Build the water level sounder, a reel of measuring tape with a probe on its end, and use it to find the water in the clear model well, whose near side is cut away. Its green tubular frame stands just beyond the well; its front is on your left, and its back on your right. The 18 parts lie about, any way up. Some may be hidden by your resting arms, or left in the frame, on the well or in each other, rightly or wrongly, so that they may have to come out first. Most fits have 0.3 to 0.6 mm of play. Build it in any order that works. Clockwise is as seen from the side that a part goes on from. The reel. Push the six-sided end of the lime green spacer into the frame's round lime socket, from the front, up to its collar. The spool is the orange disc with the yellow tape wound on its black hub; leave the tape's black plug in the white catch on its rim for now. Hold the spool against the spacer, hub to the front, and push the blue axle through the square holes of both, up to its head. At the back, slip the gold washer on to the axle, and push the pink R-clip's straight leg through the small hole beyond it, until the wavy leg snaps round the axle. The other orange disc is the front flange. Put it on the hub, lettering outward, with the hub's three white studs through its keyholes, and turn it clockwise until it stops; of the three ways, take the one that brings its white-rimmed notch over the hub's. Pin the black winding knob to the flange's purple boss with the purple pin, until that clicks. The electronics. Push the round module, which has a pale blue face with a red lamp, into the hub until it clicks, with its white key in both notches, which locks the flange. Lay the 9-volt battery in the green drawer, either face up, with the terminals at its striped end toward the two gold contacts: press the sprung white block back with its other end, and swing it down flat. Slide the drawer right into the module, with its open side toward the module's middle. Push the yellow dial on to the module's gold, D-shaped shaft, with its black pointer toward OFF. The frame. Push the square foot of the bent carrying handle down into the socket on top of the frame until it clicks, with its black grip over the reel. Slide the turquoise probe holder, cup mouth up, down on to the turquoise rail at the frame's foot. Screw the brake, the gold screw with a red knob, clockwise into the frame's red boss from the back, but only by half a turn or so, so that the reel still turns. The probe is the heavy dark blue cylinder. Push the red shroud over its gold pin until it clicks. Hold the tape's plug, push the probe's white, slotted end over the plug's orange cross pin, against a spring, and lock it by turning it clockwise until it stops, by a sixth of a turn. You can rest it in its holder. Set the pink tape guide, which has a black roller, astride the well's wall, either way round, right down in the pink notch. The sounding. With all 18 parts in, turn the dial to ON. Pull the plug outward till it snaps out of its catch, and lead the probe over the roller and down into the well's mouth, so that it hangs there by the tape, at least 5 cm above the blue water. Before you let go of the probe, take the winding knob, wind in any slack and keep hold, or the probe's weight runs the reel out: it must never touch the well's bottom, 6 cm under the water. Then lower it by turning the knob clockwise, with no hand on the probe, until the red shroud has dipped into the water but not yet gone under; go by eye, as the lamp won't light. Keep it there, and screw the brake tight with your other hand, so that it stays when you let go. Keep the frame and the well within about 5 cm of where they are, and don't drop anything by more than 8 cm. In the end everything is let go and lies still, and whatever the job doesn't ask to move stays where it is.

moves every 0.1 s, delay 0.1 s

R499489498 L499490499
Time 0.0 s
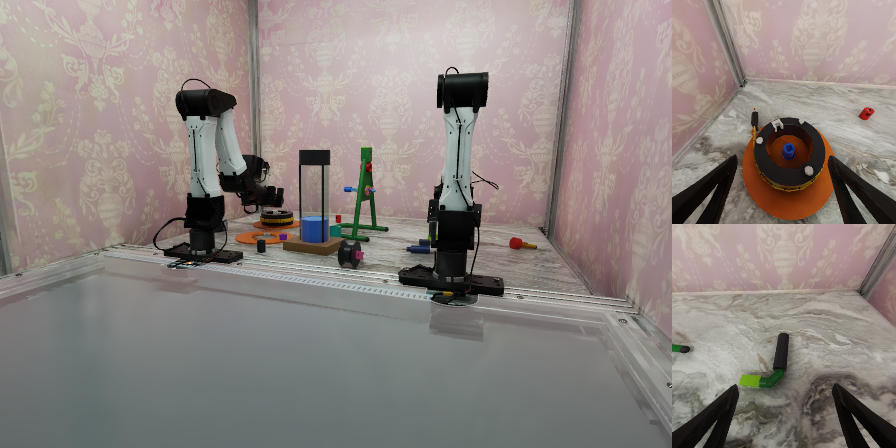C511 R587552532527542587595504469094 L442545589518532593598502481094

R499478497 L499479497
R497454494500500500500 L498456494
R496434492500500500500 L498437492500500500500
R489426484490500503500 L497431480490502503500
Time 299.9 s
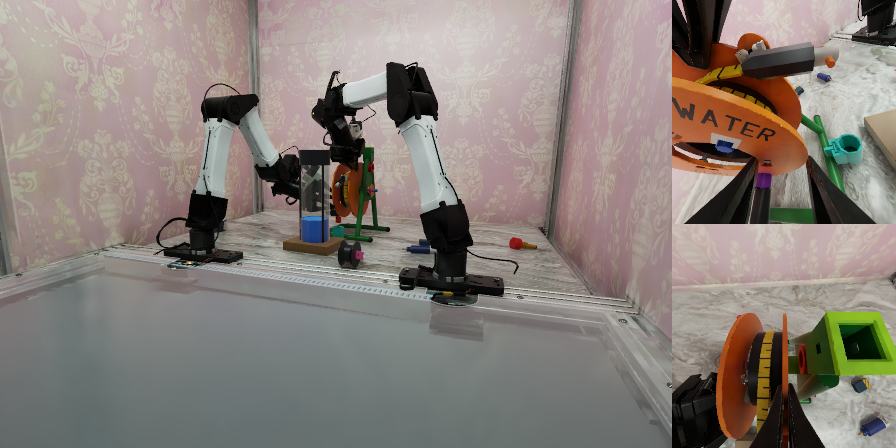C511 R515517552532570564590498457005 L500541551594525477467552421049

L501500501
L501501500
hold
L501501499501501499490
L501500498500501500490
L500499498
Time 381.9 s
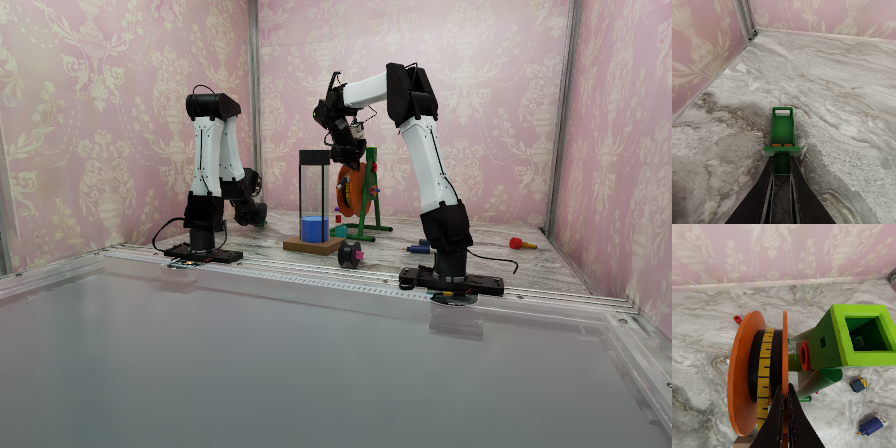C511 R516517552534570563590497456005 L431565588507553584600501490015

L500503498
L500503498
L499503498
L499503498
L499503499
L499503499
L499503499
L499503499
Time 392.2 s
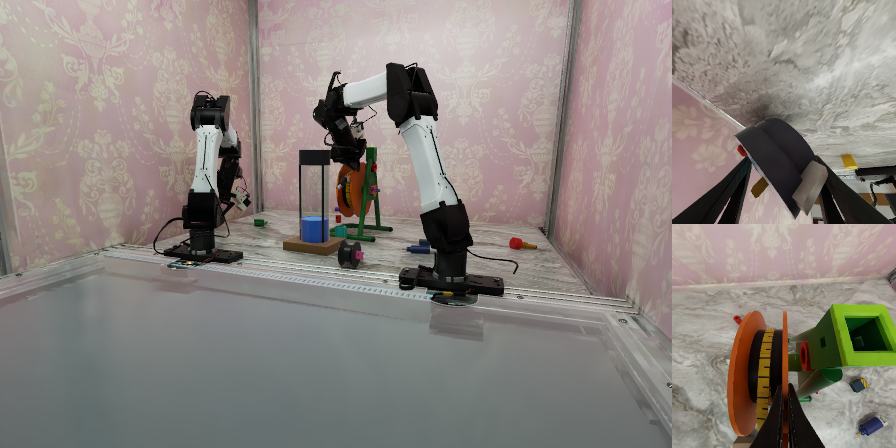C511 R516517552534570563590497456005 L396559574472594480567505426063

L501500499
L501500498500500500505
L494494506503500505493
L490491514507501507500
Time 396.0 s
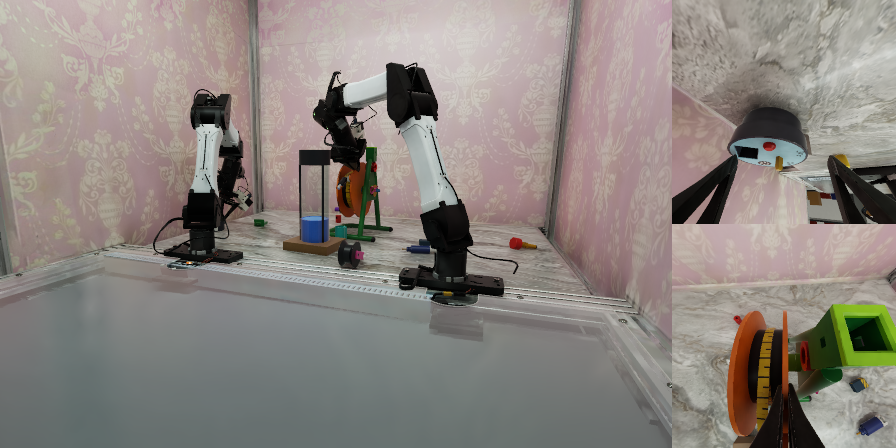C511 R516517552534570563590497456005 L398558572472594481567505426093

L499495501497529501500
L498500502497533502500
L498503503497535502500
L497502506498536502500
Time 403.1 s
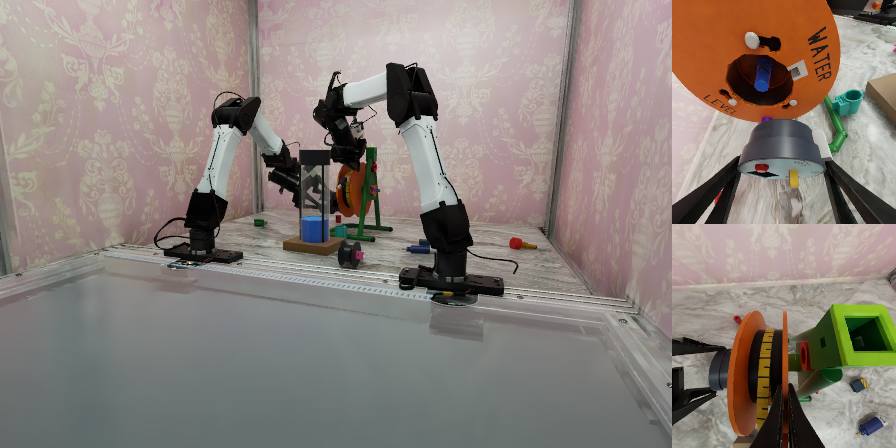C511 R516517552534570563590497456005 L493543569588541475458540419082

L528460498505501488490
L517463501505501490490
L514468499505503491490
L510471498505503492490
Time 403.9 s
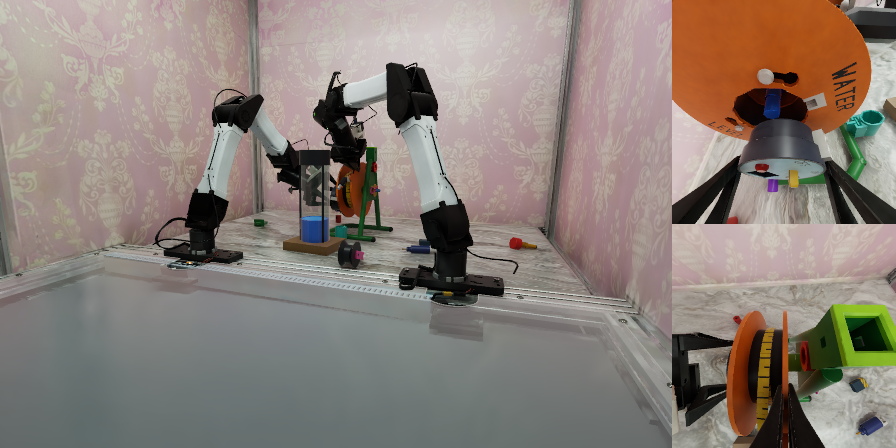C511 R516517552534570563589497455005 L501538567590536477461544419082

L502487499501501496490
L501494500
hold
hold
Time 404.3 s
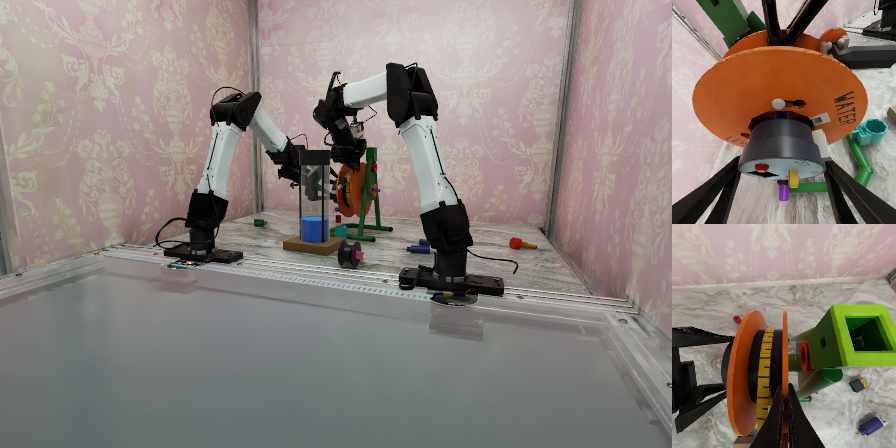C511 R516517552534570563589497455005 L502534567592532476462548421082

L499502500
L499502500
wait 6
L498499502497499501490
L496497504495499502490
L496497503495499502490
L498498502496499501490
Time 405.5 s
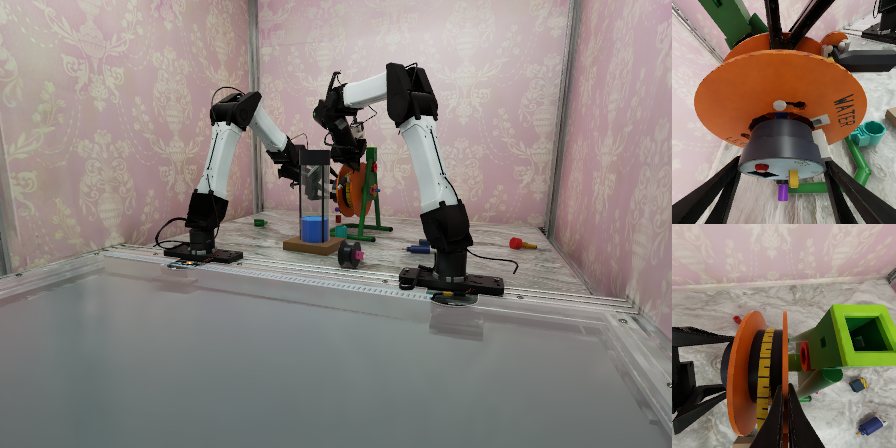C511 R516517552534570563589497455005 L502533567591532476462546420082

L497503501496500501490
L497503501497500501490
L497503501
L498503501
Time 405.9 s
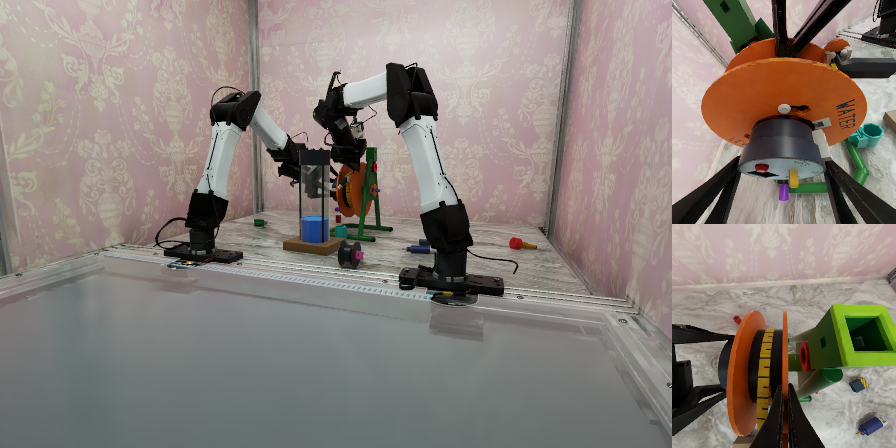C511 R516517552534570563589497455005 L502532567591533475462545419082

L499503501
L500503501
L500503501
L500504501
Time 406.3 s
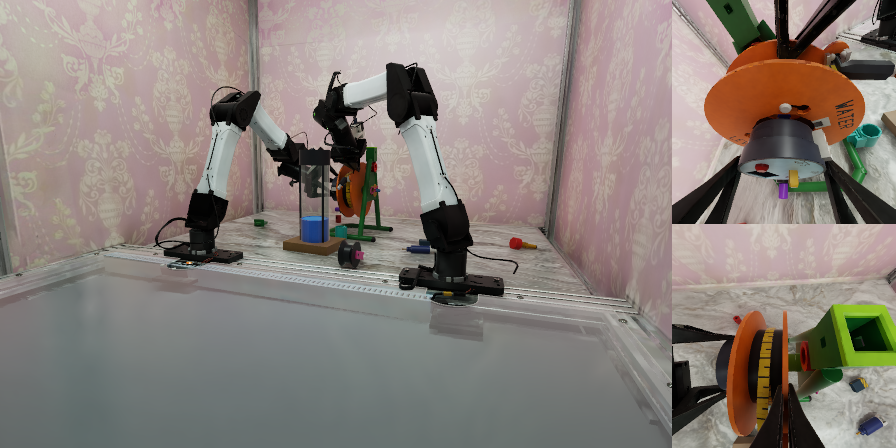C511 R516517552534570563589497455005 L502532567591532475462544419082

L500505501
L500505500
L500503500
hold
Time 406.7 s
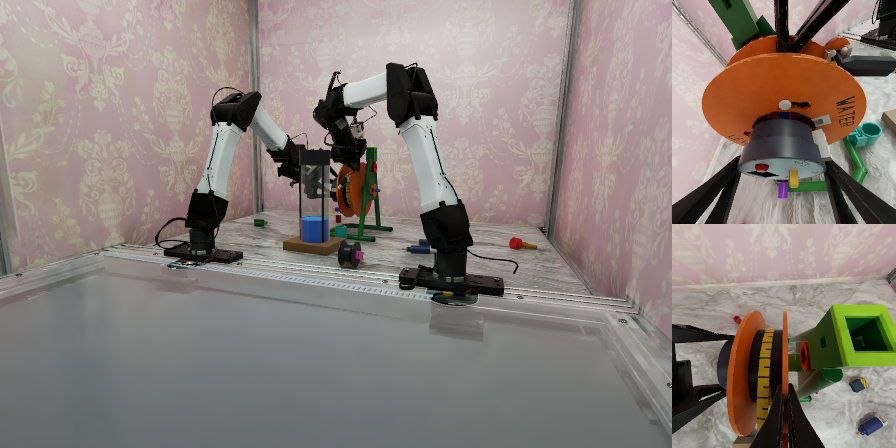C511 R516517552534570563589497455005 L502533567591532475462543418082

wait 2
L501501499
L502501499
L503501498
L504502498501500500490
L505502497
L505503497
L505503496
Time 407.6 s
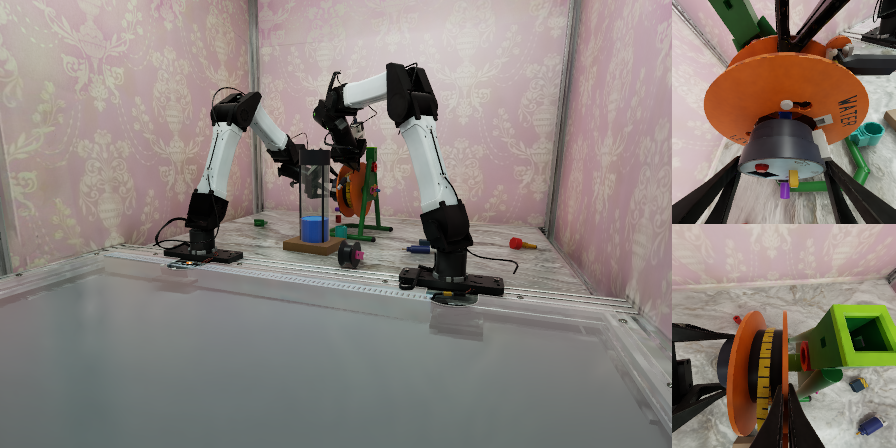C511 R516517552534570563589497456005 L502532568591532475462545419082

L506503494
L506501494
L504499494
L503498494
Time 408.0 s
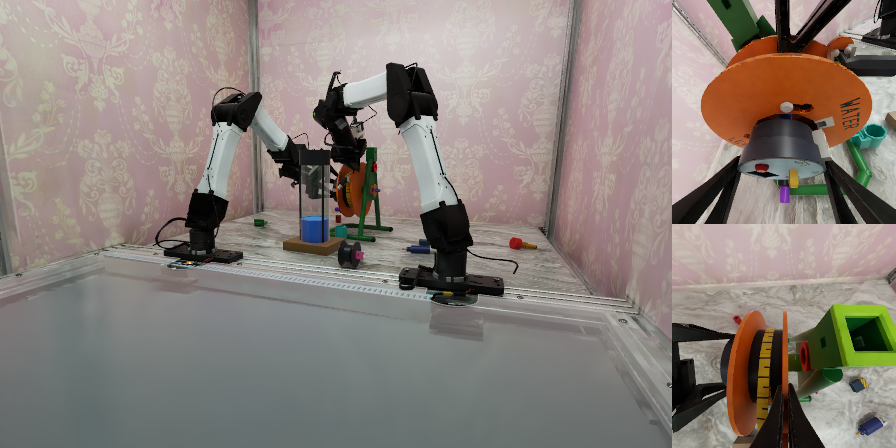C511 R516517552534570563589497456005 L503533567591532475462544419082

L502496494
L503497494501501499490
L503496494501501498490
L503496494500502496490
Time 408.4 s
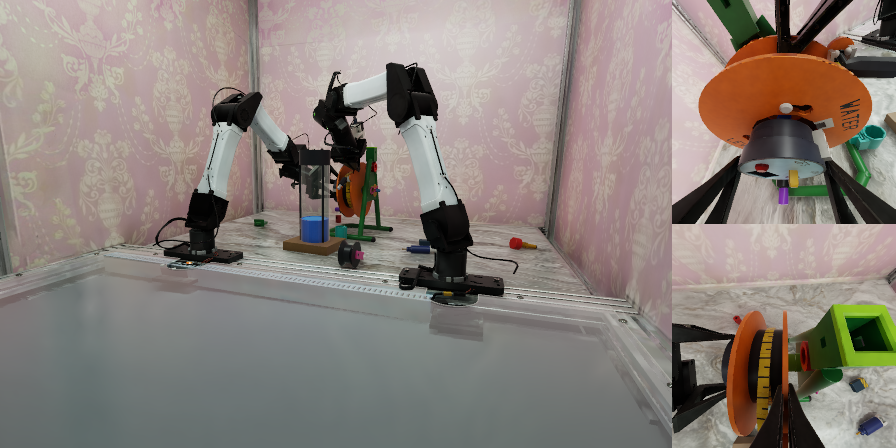C511 R516517552534570563589497456005 L503533567591532475462544418082

L504497494499503495490
L504498494498503495490
L504502495498503496490
L505503495498502497490
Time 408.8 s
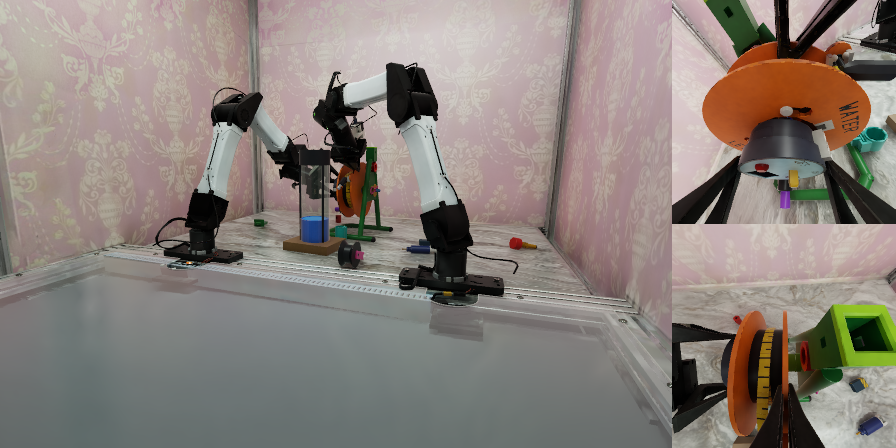C511 R516517552534570563589497456005 L503532567592529473463545419082

L505503495498502498490
L505503495
L505503495
L505503495
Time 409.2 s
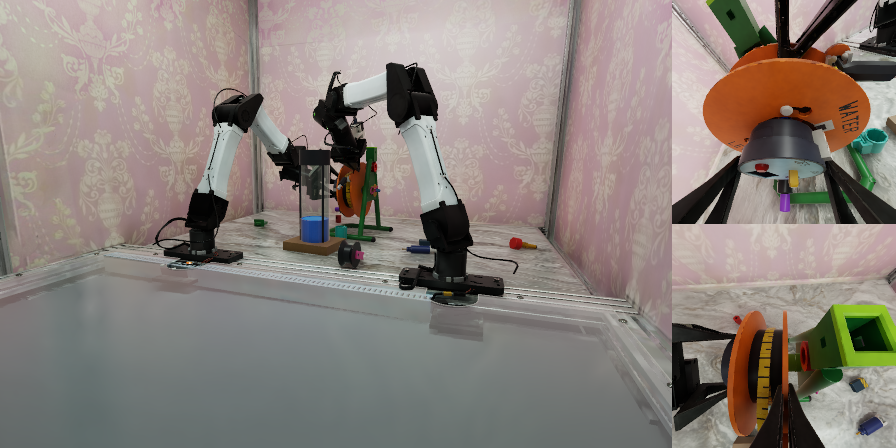C511 R516517552534570563589497456005 L504532567592526472463545419082

L505503495
L505502495
L504502495
L504502495
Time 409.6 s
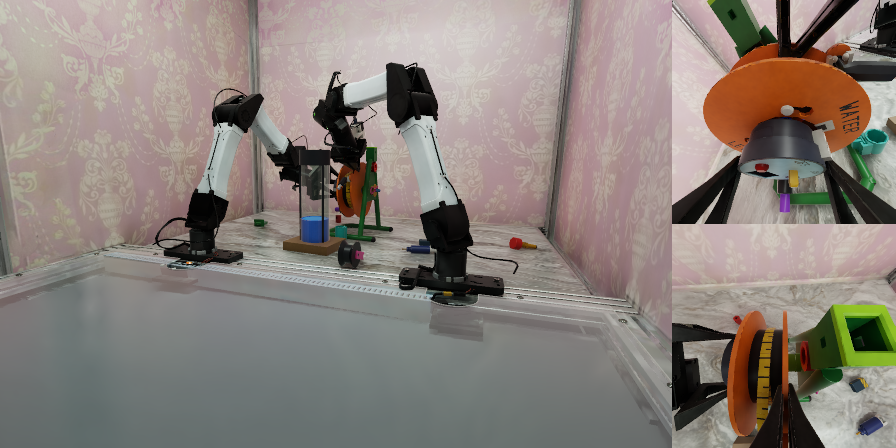C511 R517517552534570563589497456005 L504532567593526472463544418082

L504502495
L504502495
L504502495
L504502495
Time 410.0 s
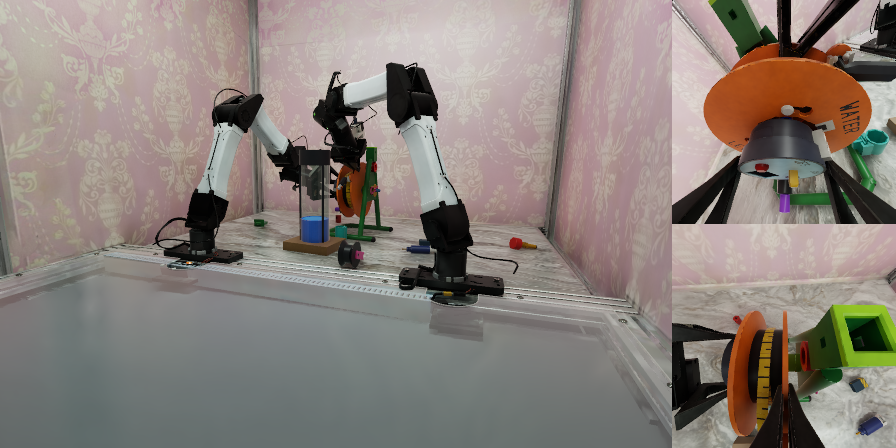C511 R517517552534570563589497455005 L504532567593526472463544418082

L504502495
L503502495
L503502495
L503502495
L502501496
L501500496
L501501496
L501501497
L501501497
L501501497
L501502497
L502502497
L501502497
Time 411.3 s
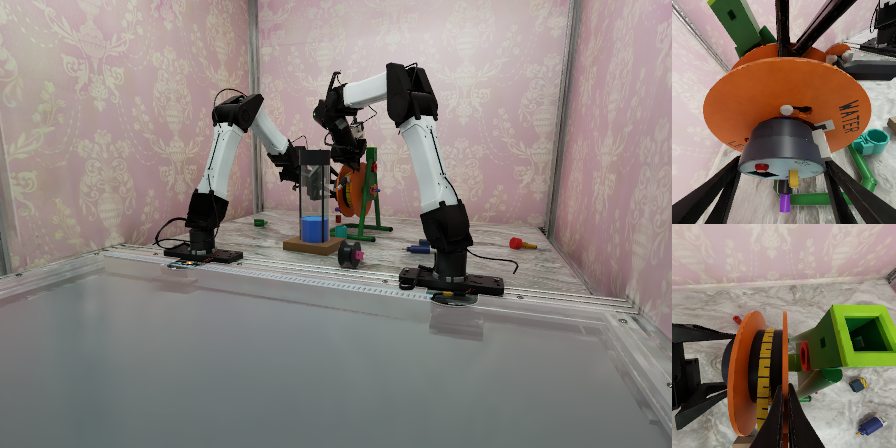C511 R517517552534570563589496455005 L504532567593526472463545419082

L501502497
L501502496
L501502496
L500502496
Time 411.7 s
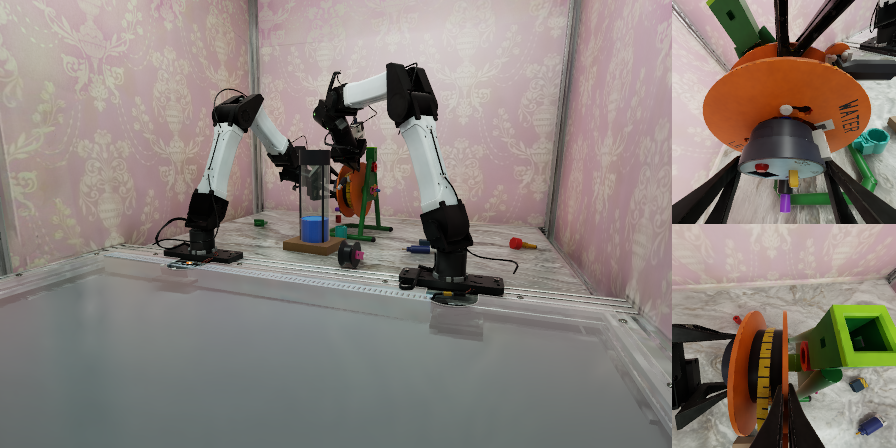C511 R517517552534570563589496455005 L504532567593526472463545419082

L500501495500501501490
L500501496
L500500496
L501500497
L501499497
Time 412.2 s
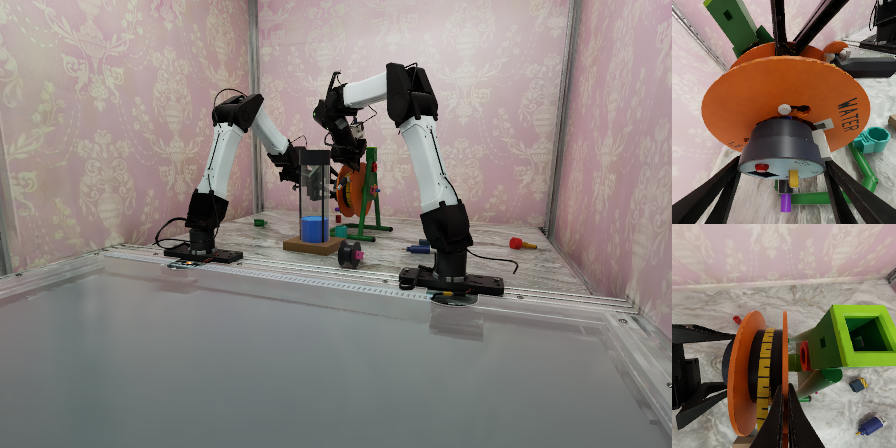C511 R517517552534570563589496455005 L504533567593526472463546420082

L502499498
L502499498
L502500499
L502501499
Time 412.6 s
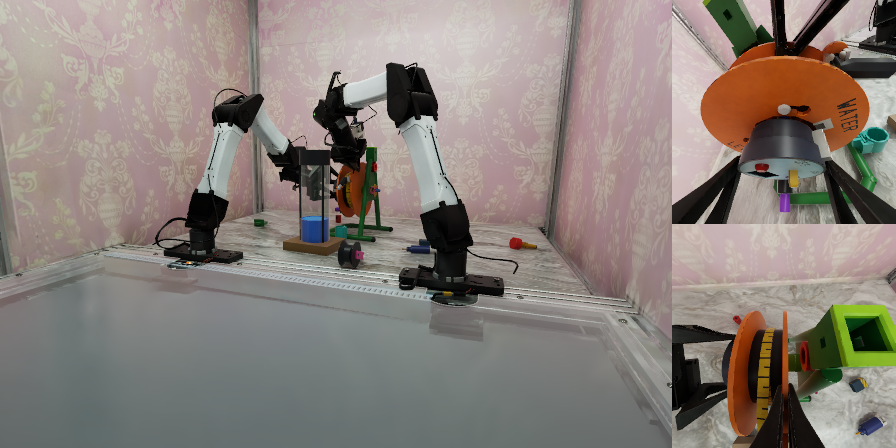C511 R517517552534570563589496455005 L504533567592526472463546419082

L502501498
L502502498498501501490
L501501497
L501501497497501501490
L501500496497501501490
L501500496497500501490
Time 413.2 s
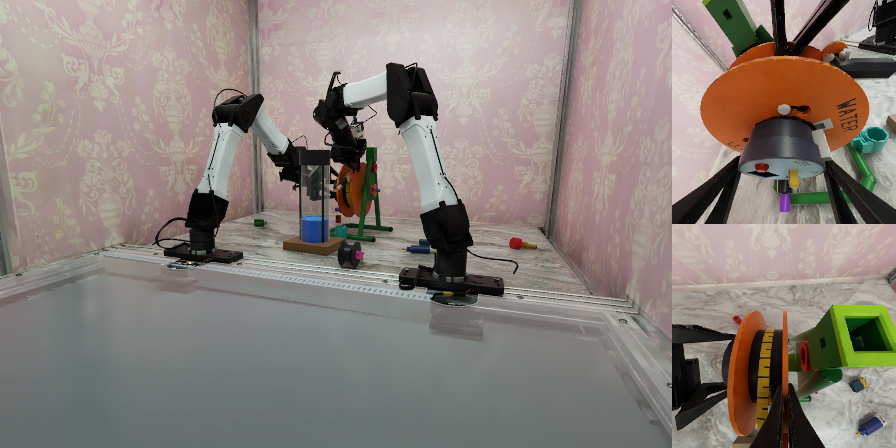C511 R517517552534570563589496455005 L504533567592526472462546419082

L501500497
L502500498499500500490
L502500498
L501500498
L501500498
L501500498
L501500498
L501500498
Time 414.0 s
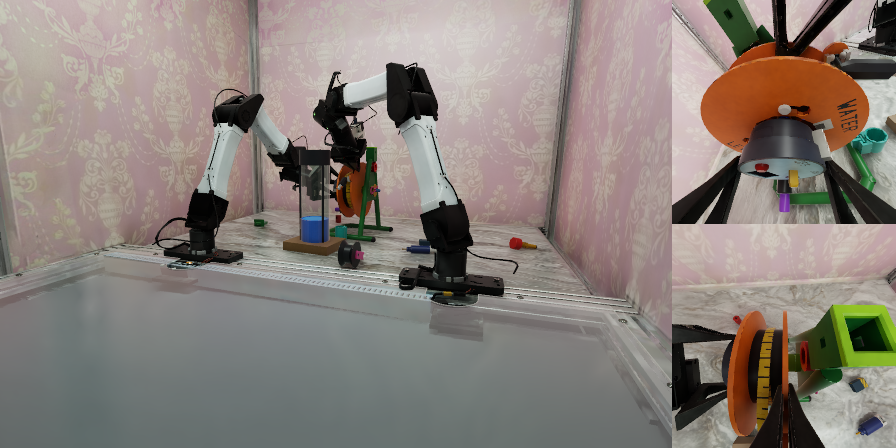C511 R517517552534570563589496455005 L504533567592526472462545419082

L501500498
L501500498
L501500498
L501500498
L501500498
L501500498
L501500498
L501499497
L501499496499501500490
L501499496
L501499497
L502499497
L502499498
L502500498
L502501498
L502501497
L502501496
L502501496
L501501495500501499490
L501500495
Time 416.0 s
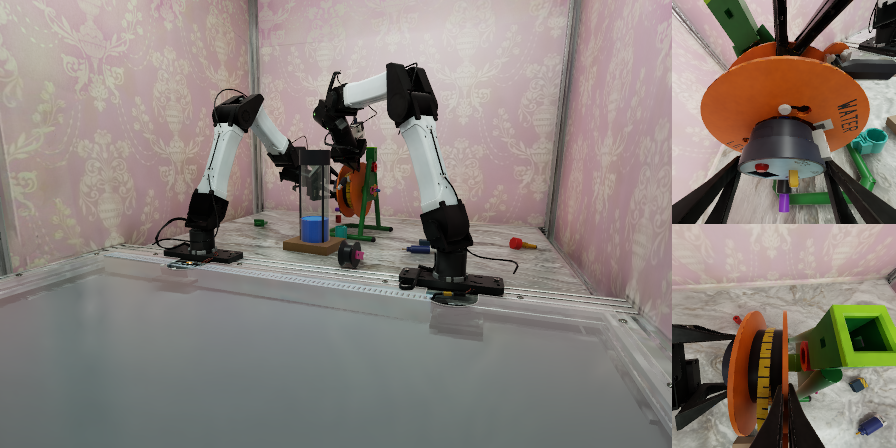C511 R517517552534570563589496455005 L504533567592526472463545419082

L501500495
L501498495501501500490
L501498496
L501498497
L501497498
L502498498
L502498499
L502500498
L503501498500501500490
L502501497
L502502496499501500490
L502501495
L501501495498501501490
L501500494
L500499494
L501499496
L501499497500501500490
L501499497
L501499497
L501499497
L501499497
L501499497
L501499497
L501499497
L501499497
L501499497
L501499497
L501499497
L501499497
L501499496
L501500499
L501500501500500500490
L499501503
L496501505500499501490
L495501505
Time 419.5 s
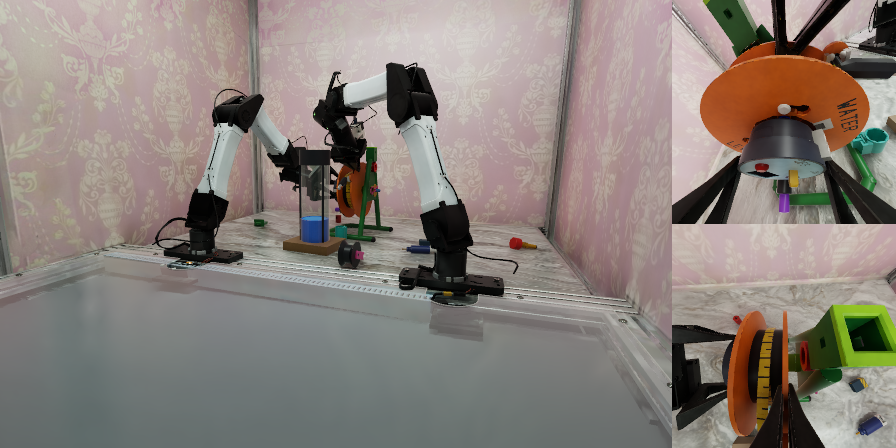C511 R517517552534570563589496455005 L504533567592526472463545419082

L494501504500500500490
L494501505
L493501505
L494500507
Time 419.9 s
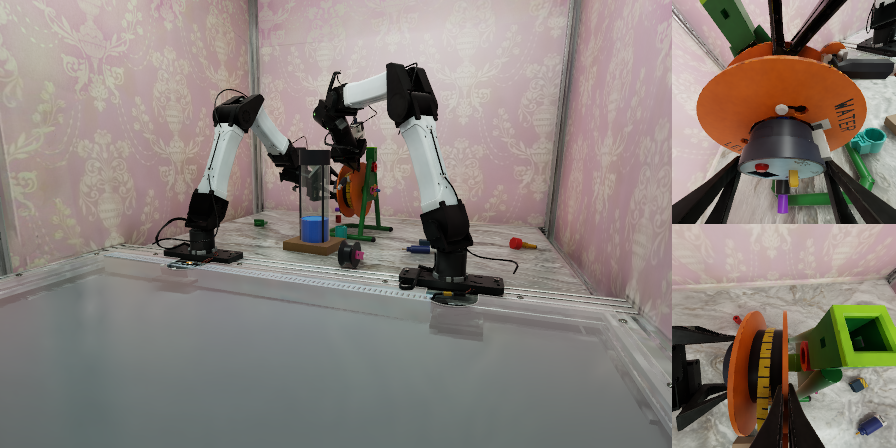C511 R517517552534570563590496456005 L504533566592526471462545419082

L493500508
L493500508
L493500508
L493500508
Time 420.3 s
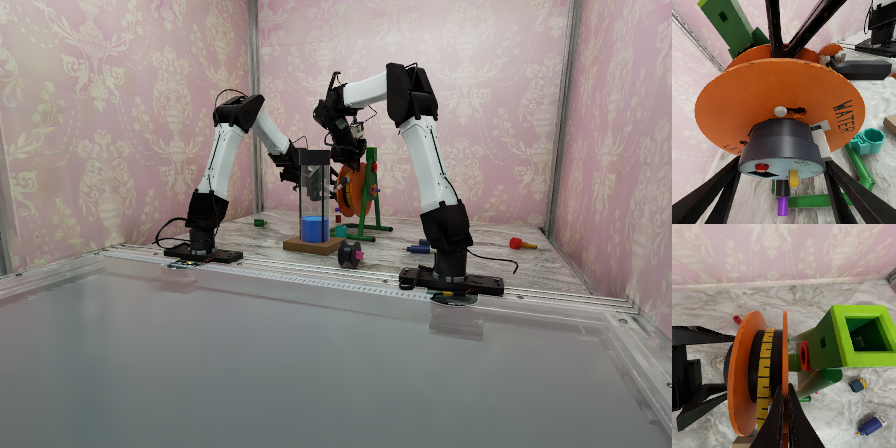C511 R517517552534570563590496456005 L504533566592526470461545420082

L493500508
L494500507
L495500505
L497500505
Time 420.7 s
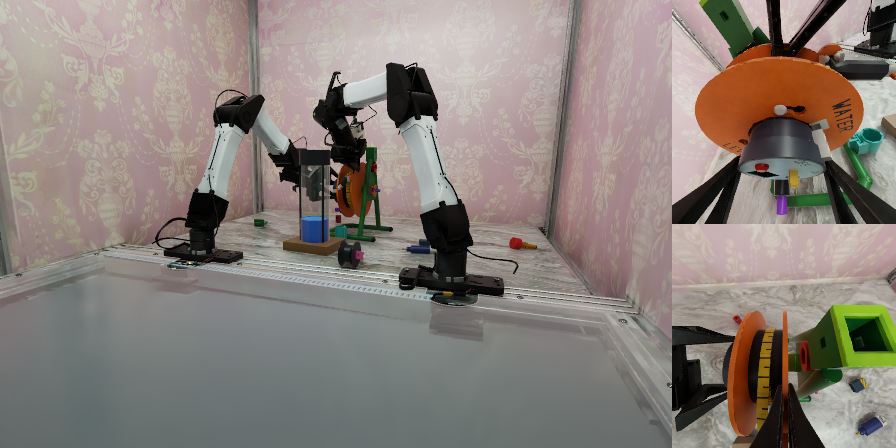C511 R516517552534570563590496456005 L503533566592526469461544419082

L499499504
L500498504
L500498503
L500498503
L500498503
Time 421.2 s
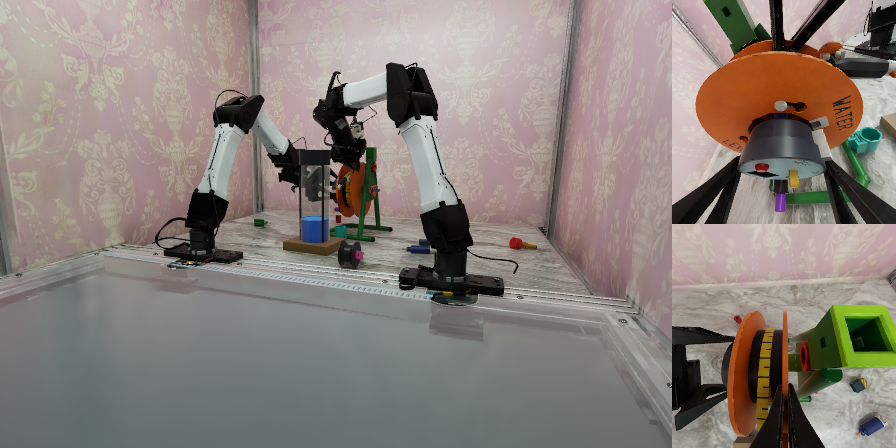C511 R516517552534570563590497456005 L503534566592526470461543419082

L501498502
L501499502
L500499501
hold
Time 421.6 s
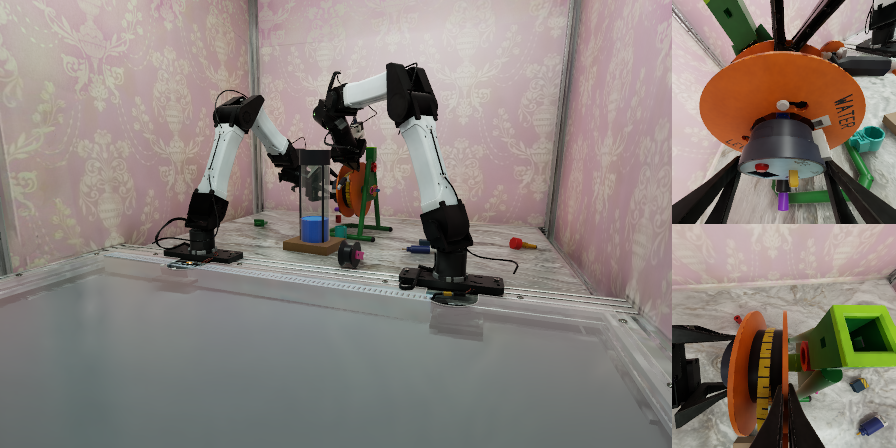C511 R516517552534570563590497456005 L503533567592525470462545419082

hold
L499499501501498503490
L498499502503497505490
L497498502504495506490
L496496502504495507490
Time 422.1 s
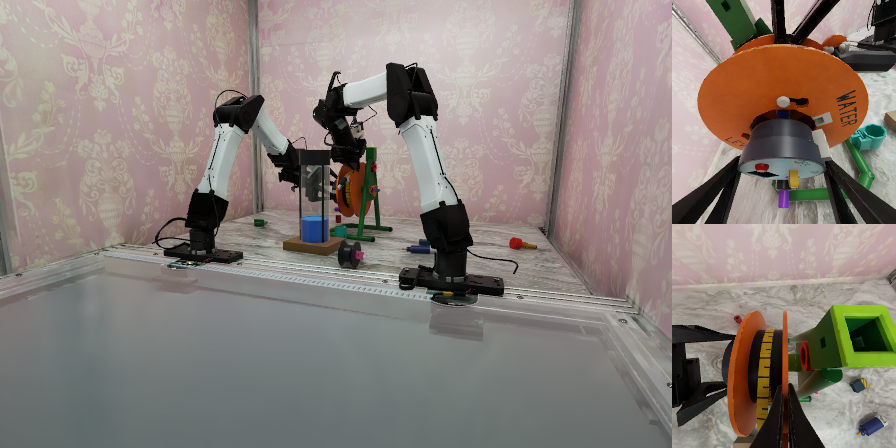C511 R516517552534570563590497456005 L503534568592528472462545419082

L497493500504496505490
L497493498502498503490
L498494497
L498495496
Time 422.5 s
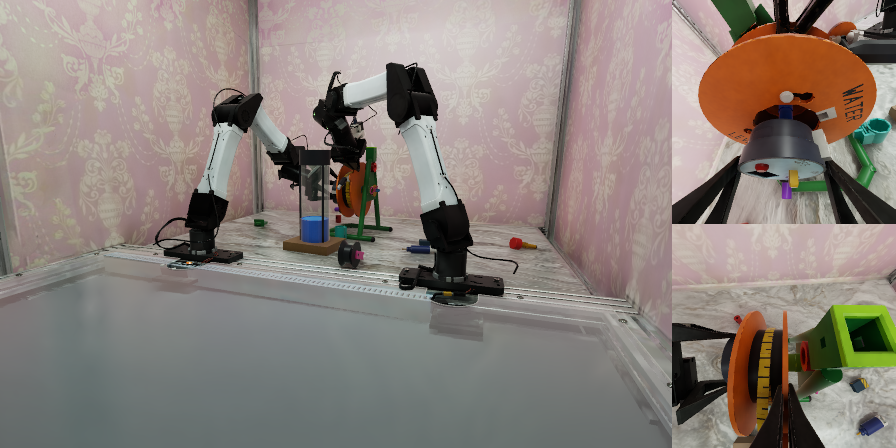C511 R516517552534570563590497456005 L502534569592532476463546419082

L498495497
L498494497
L499495497
L499498498
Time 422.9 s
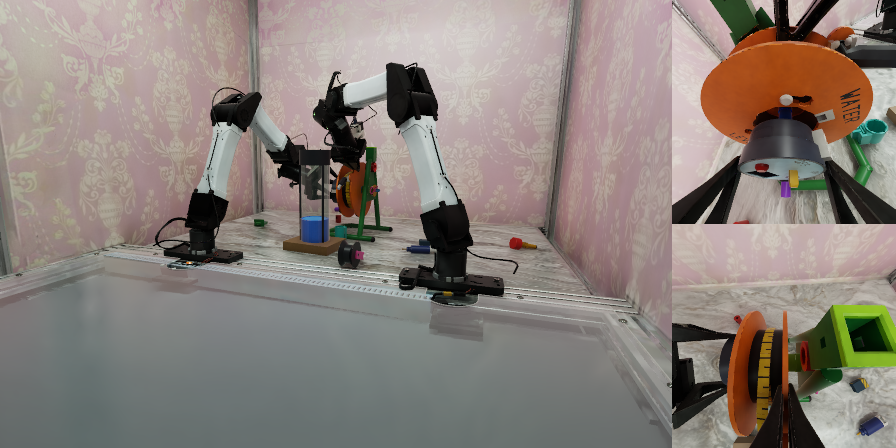C511 R516517552534570563590497456005 L502533568591533476463546419082

hold
L500502499
L500502499
L500502499
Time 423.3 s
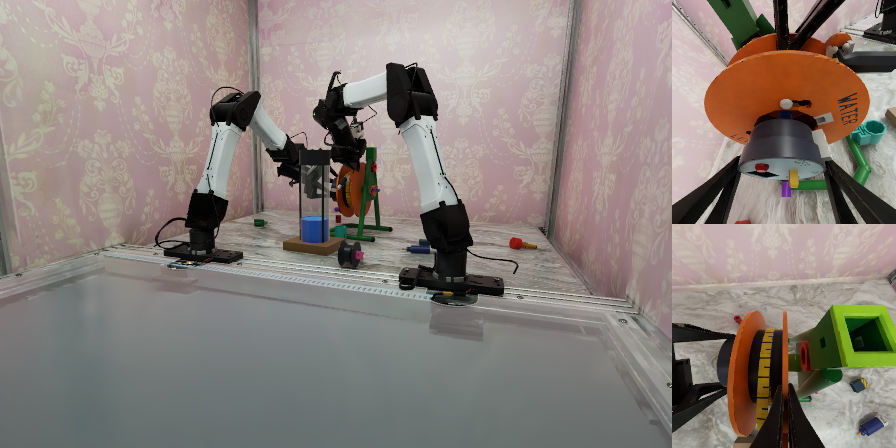C511 R516517552534570563590497456005 L502532568591533476463546419082

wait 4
L502500500
L503500499
L503500498499500500490
L503499498
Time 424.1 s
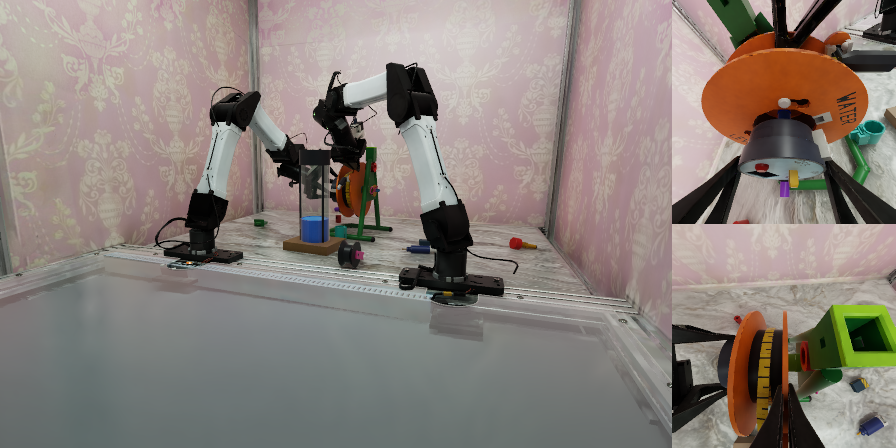C511 R516517552534570563590497456005 L501533568591533476463545419082

L504498498499500499490
L505497498499501499490
L507496497
L508496497
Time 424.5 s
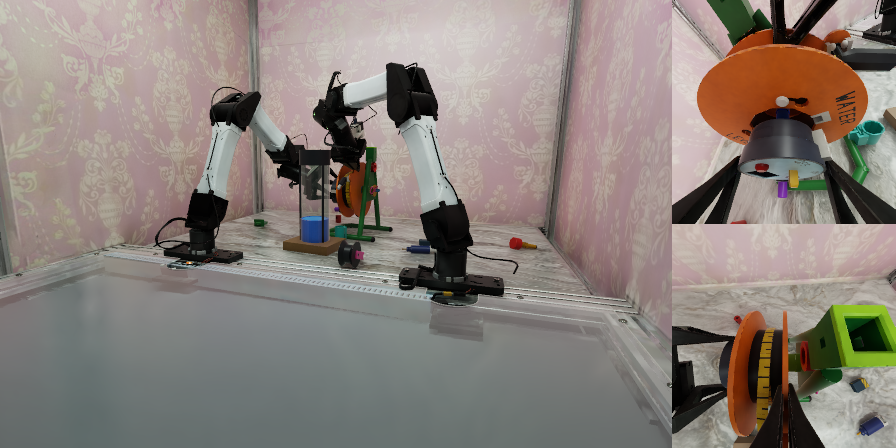C511 R516517552534570563590497456005 L502534567591533476463545419082

L507495497
L505494498
L504493498
L503491498
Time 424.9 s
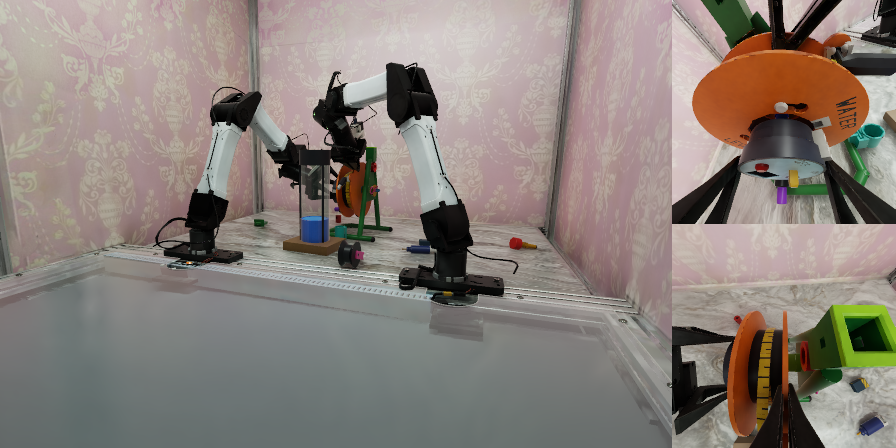C511 R516517552534570563590497456005 L503533567591533475462544419082

L503492498500501498490
L504493498499502496490
L504495497498503495490
L504495497497504494490
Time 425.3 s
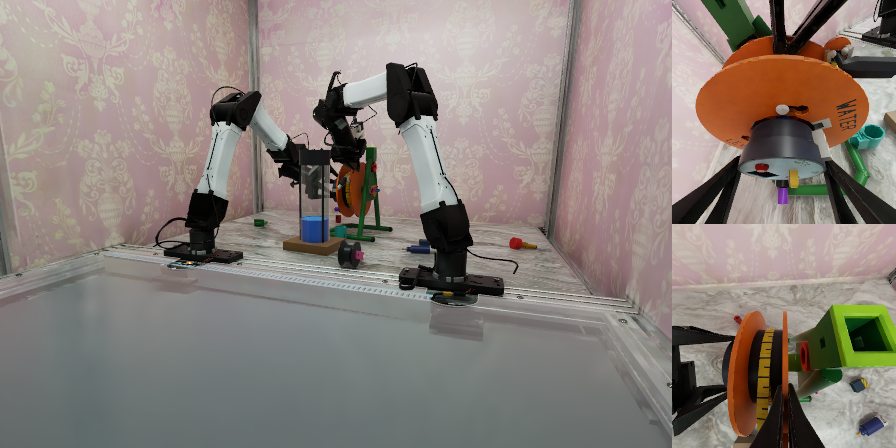C511 R516517552534570563590497456005 L503533567591533475462545419082

L504497497496504494490
L505500497496504494490
L505501497496504495490
L506502497496503495490
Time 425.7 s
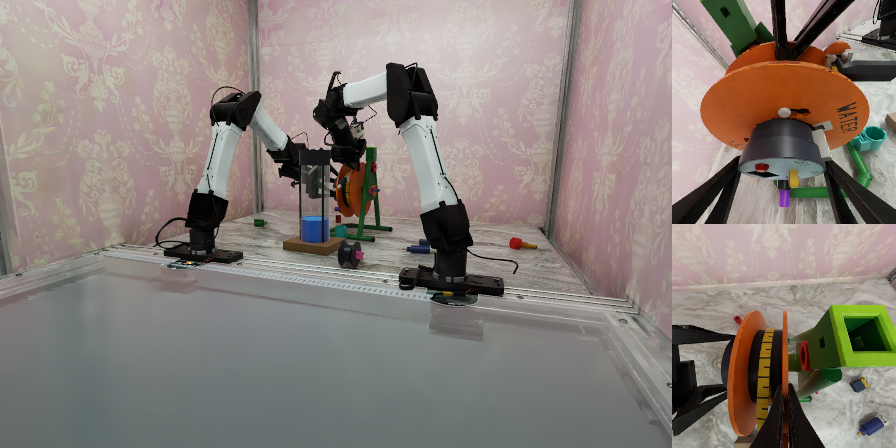C511 R516517552534570563589497455005 L503532567592531475463546419082

L506502497496503496490
L506502497496503496490
L505501497497503497490
L505502497497504496490
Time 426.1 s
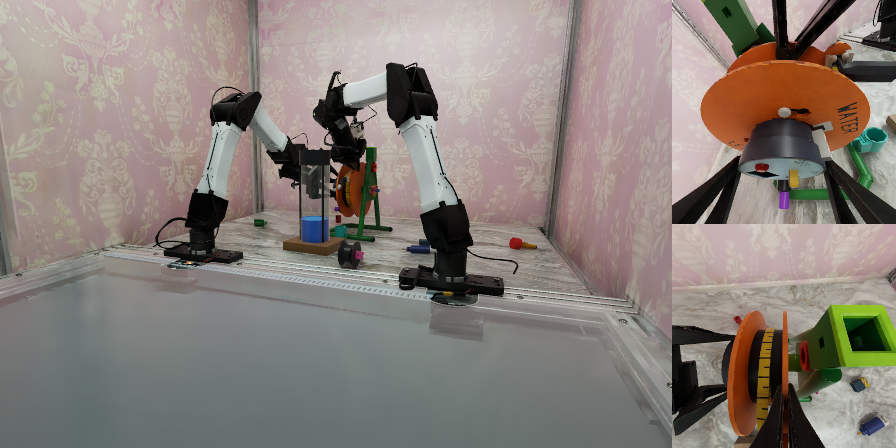C511 R516517552534570563589497455005 L503532567592530475463545419082

L505502497497504496490
L505502497497504497490
L505501497498503497490
L504499499
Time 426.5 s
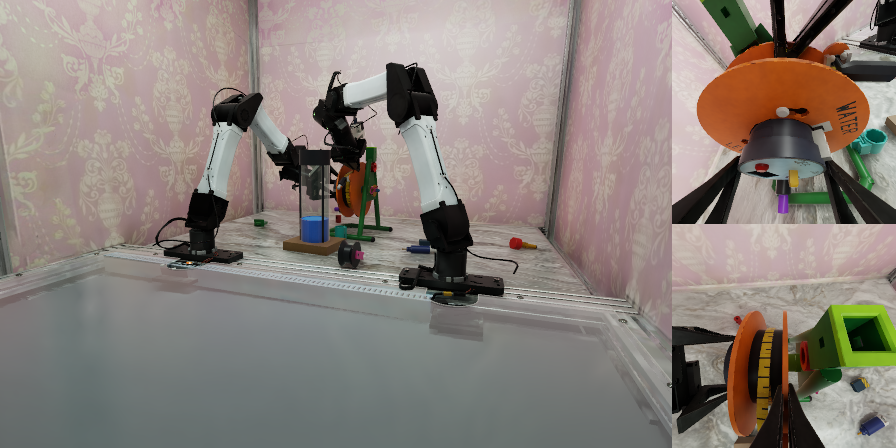C511 R516517552534570563589497455005 L504533566592527472463545419082

L503499500
hold
L499500502
L499500502
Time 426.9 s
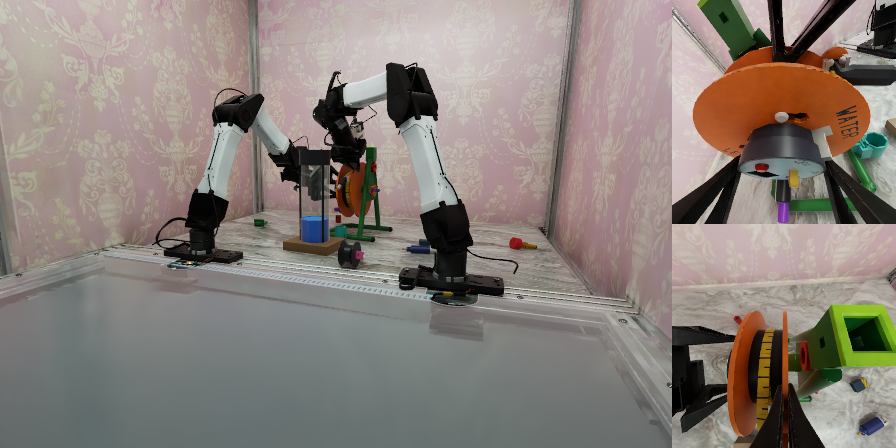C511 R516517552534570563590497456005 L505532565592526471462545419082

L499499502
L499500502
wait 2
R499500500500499501496 L501499499
R498500501 L504499497502500500490
R498500501 L504499497
R498500501 L505499496504500499490
R498500501 L506499496505500498490
